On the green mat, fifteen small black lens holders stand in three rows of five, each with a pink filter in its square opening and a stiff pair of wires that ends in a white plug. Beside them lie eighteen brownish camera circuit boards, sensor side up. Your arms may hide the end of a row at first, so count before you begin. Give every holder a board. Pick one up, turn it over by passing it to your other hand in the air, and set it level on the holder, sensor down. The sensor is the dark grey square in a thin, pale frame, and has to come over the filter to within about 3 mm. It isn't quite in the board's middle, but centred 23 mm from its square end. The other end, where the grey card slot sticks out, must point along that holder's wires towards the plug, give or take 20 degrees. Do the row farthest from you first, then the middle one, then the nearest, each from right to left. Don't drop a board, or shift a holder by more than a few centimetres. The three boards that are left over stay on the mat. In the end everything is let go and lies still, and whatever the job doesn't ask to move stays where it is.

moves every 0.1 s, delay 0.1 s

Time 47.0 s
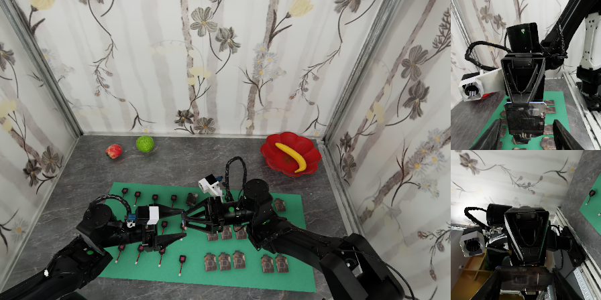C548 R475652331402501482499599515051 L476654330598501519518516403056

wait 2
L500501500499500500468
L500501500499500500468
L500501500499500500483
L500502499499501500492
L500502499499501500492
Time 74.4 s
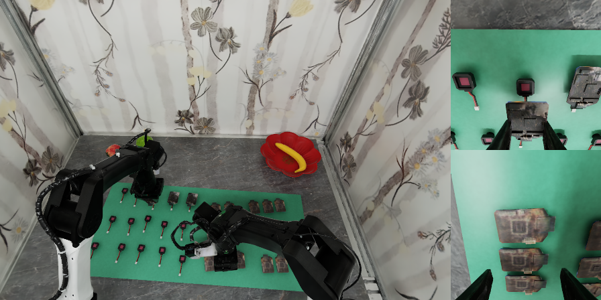C548 R503710327502600500491500600070 L437708377500600499600500495033

L499500498
hold
hold
hold
R498505500 L501501508
R498510500 L500502514499500500490
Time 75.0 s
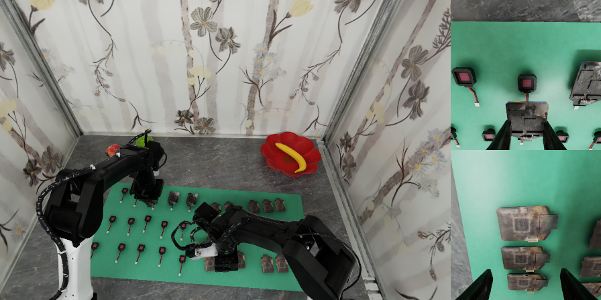C548 R504710327502600500492500600070 L437708376500600498600500495033

R497510500 L500502514
R497510500 L499504511
R498510499 L499504505
R499510499 L499504506498501501490
R500511498 L499506504
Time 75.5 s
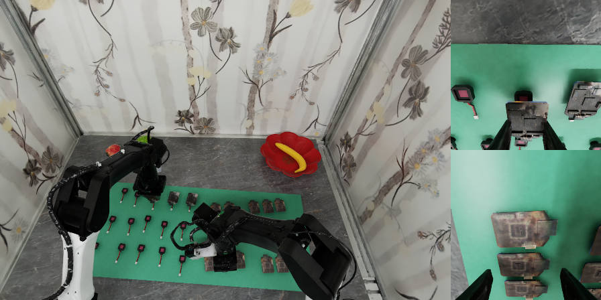C548 R503713328502600500492500600070 L438710381499600498600501495033

R501512497 L498507501
R501510496 L498506499
R502510496 L498506499
R502509496 L498508499
R502508496 L498509499
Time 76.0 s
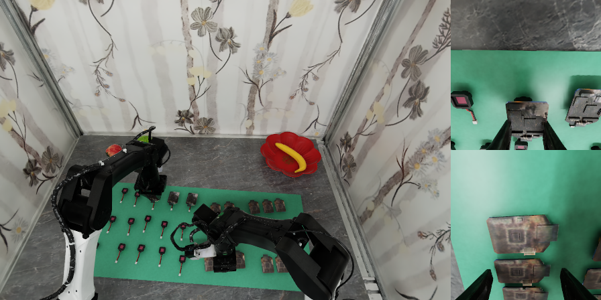C548 R503714328502600500492500600070 L438711382499600497600501495033

R501507497 L498509499
R501507497 L497509498
R501506497 L497508497
R501506497 L498507497
R501505497 L498506497
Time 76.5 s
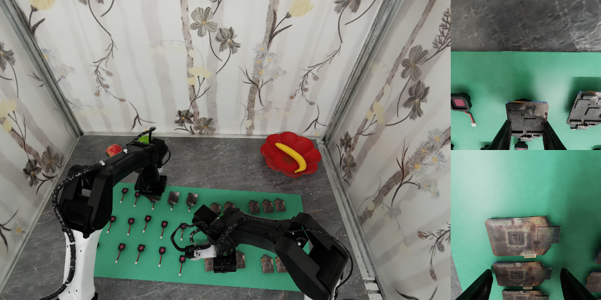C548 R503715327502600500492500600070 L438712382499600497600501495033

R501503497 L498506498
R500501498 L498505498
L498503499
L498502500
hold
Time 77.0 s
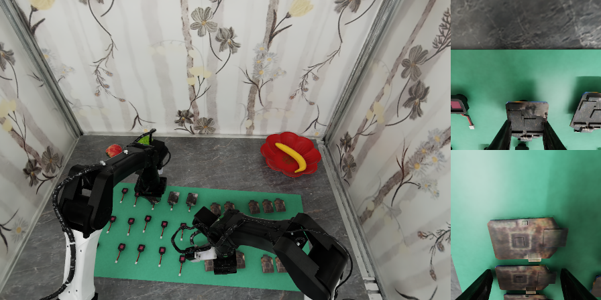C548 R503716327502600500492500600070 L438713381498600496600501494033

hold
hold
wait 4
L499500501
L498499502
L498499502
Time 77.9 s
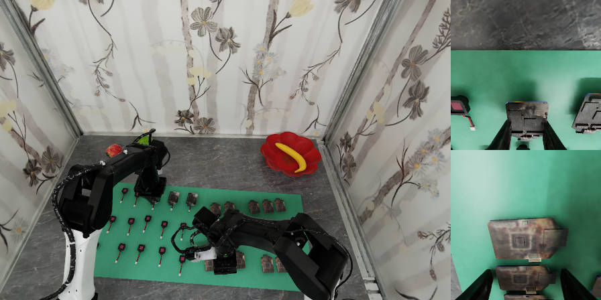C548 R503716327502600500492500600070 L437714381498600496600501494033

L499498502
L501497503
L501497503
L501497503
L501497503
L501497503
L501497503
L501497503
L501497502
L501498501
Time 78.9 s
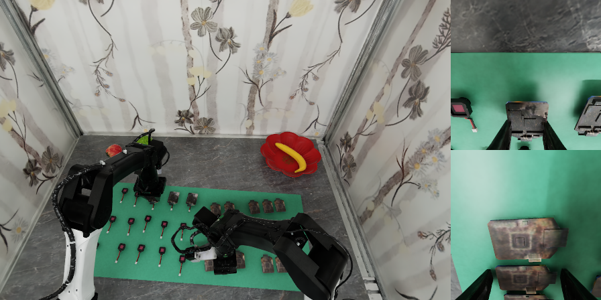C548 R503716327502600500492500600070 L437714382498600496600501494033

hold
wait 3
R500500500501500500472 L500500499500500500521
R500500500501500500472 L500500500500500500521
R500500501501500500486 L500500500500500500514
R500500501501500500492 L500499500
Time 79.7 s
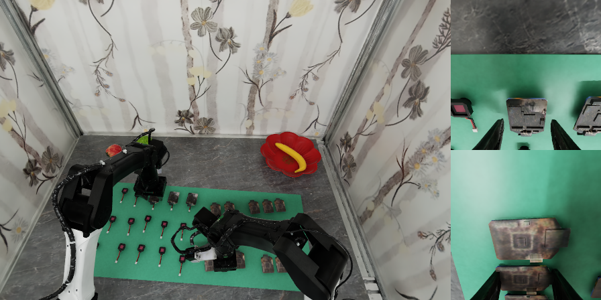C548 R503716326502600500492501600051 L437714382499600497600501494052

R500499501501500500492
R500499501501500500492 L500500499
hold
L500500499
R500492501 L500493500
R500485501 L500486500
R500474501 L500474500
R499465502 L500466499
R496466504500507506490 L501467496504502495500
R496472504500513511490 L501470493509503490500
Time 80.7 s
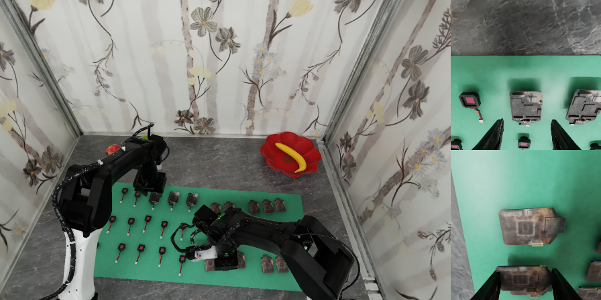C548 R503709326501600501493499600051 L437707384499600498600501494052

R497476502498518514490 L504470488513505486531
R497479501497521516490 L508469490516505483531
R493478503496522518490 L515468493519507482516
R489476504496523519490 L520469492520508481500
R485474506496522521490 L522471490520509481500
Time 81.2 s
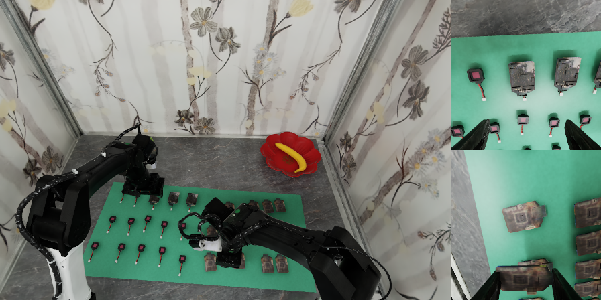C548 R504701325486599501516501599051 L438698376514598511598487488082

R484473506495522521490 L522470490520509480500
R484473506494522522490 L523470491521510480500
R483472507494522522490 L523470491521511480500
R482472507493521523490 L524470490521511481500
R481470508493520523490 L524469490521511481500
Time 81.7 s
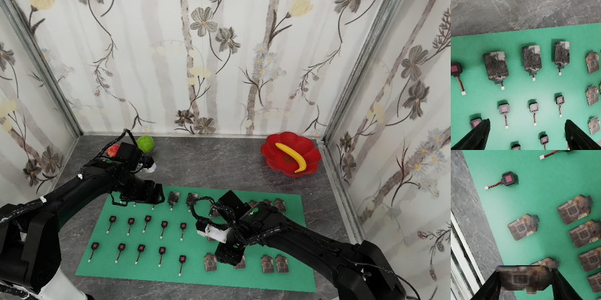C548 R501692326465594502540513591051 L443690367534590526593472475082

R481470509492519524490 L524469489522512481500
R480469509492518525490 L525469488522513481500
R480468509491518525490 L525468487523514482500
R479466510491517526490 L526467487523514482500
R478464511490516527490 L526467486523515482500
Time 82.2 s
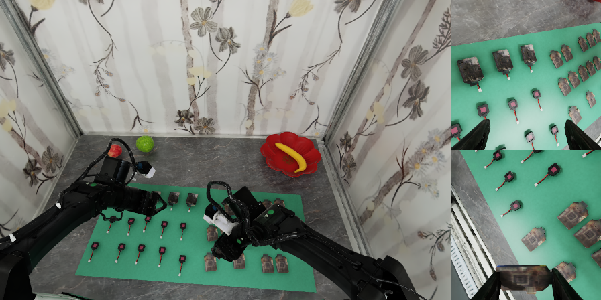C548 R498684326446584504556533576051 L449683359553576537583462459082

R478464511490515527490 L527467484523515482500
R477463511490514527490 L527466483524516483500
R477461511490513528490 L527466482524516483500
R478459511489511528490 L528464481525517484500
R478458512488510529490 L527465480525517484500
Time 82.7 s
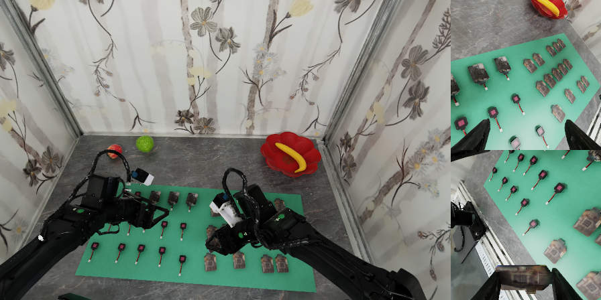C548 R493677327428569505559558557051 L455675351570558543570459441082

R478457512488508529490 L527465479525517484500
R478457510488507529490 L526465478525517485500
R479455510488505529490 L526464477525518485500
R479452510488503529490 L525463477525518485500
R480451510488501529490 L525463475525518485500
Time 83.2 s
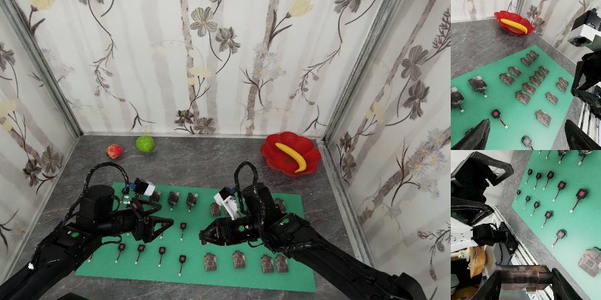C548 R488669329413548503546582534051 L462668342583538540553465423082

R480452509488500529490 L525464474525517486500
R481456508487497528490 L523465474526517486500
R482461508486495526490 L520466476525516486500
R486467508491495520490 L514471483520513489500
R488469506492493519490 L513472484521513489500
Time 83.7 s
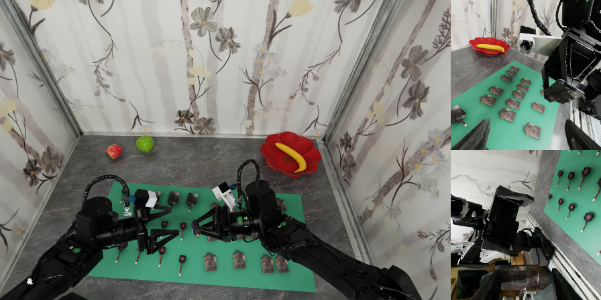C548 R482660330403524496524596512051 L469662335593520532536477410082

R489470505492492518490 L512473484522513489500
R492476505495492516490 L511479484519512491500
R494480504495492514490 L510482486519512491500
R496479503495491514490 L509482487520512491500
R495481503499493512490 L509485489517510493500
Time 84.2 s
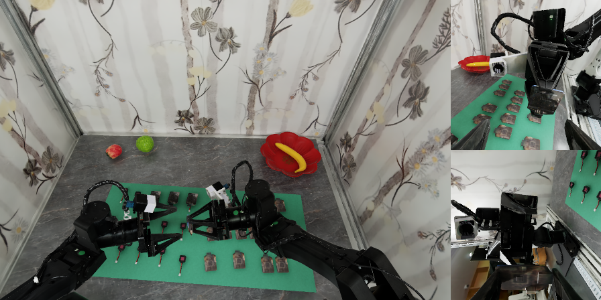C548 R478656330401509486510599496051 L472659332597509525526487404082

R495484503502495510490 L509485490514508494500
R495484502506498508490 L508484491513506495500
R495486502507499506490 L508486492511505496500
R495489503507499505490 L507488494509504496500
R493491503507500505490 L506488495509503496500
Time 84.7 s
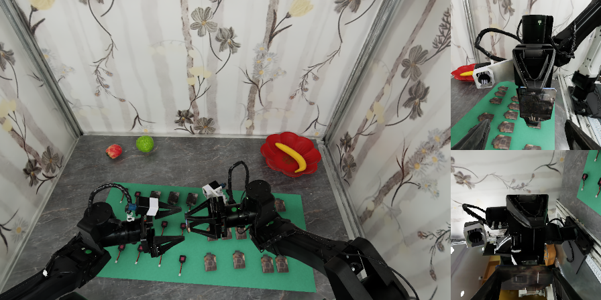C548 R477654330402504483505600493051 L475658331598505520520492402082

R493491504507500505490 L505488496508502496473
R493491505507500505490 L505487497508502496473
R495491506507500504490 L504487497508502497486
R496490506507501505490 L503487498508501497500
R496489506507501505490 L502486498508501496500
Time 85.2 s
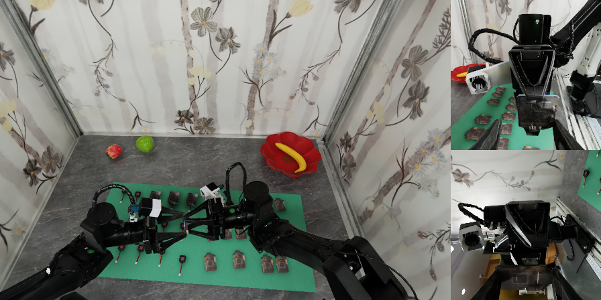C548 R476655329402504482505600492051 L476658331598505519519492402056

R496489506507501505490 L502486498508501496500
R496490506507501504490 L501486497508502496500
R497490505506501504490 L501486497508502496500
R498491503505500503490 L501488497507502497500
R499494502504500502490 L501491497505501498500
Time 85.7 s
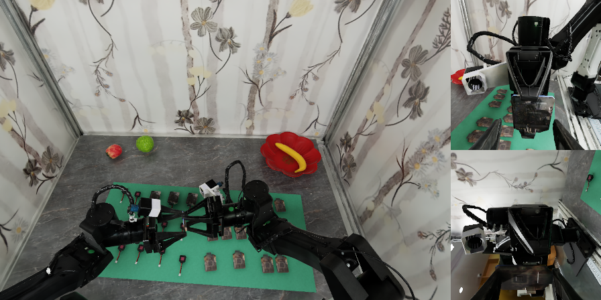C548 R475653331402501482502600497051 L476656331598503519519496402056

R500498501 L501494498504501498500
L501496498
L500497499
hold
L500502500
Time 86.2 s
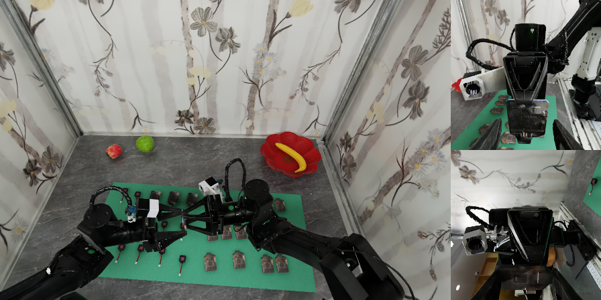C548 R475652331402501482501600499051 L476654330598500519519499402056

L500502500
L500502500
L500502500
L500502500
L500502500
L500502500
L500502500
L500502500499500501468
L500502500499500501468
L500502500499500501483
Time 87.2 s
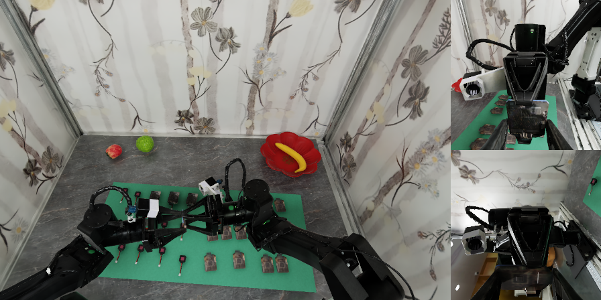C548 R475652331402501482501600499051 L476654330598500519519499402033

L500502500499500501492
L500502500499500501492
L500502500499500501492
hold
hold
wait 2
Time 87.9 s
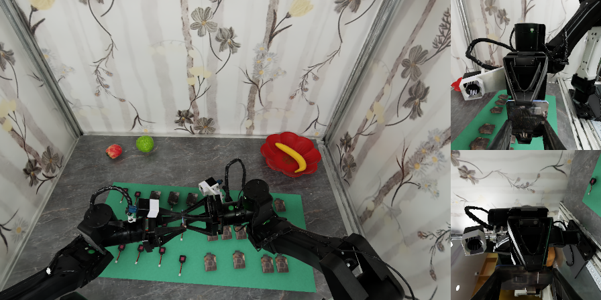C548 R475652331402501482501600499051 L476654330598500518518499402033

R500500500500500500525
R500500500500500500525
R500500500500500500517
L500495500
L500494500502500498490
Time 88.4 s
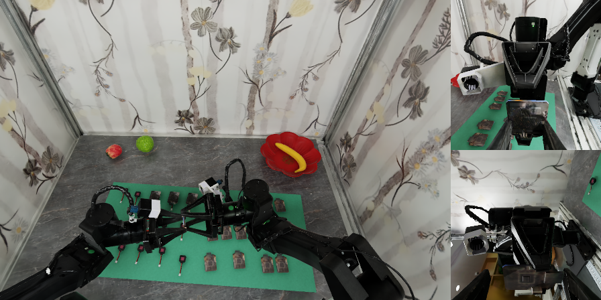C548 R475652331402501482501600499075 L476656330598503518519497402033

L500494500
R505500501 L494494499
R511499502 L489495498
R514500501505502497500 L486497497498497500490
R516501501509503495500 L484501499494494502490
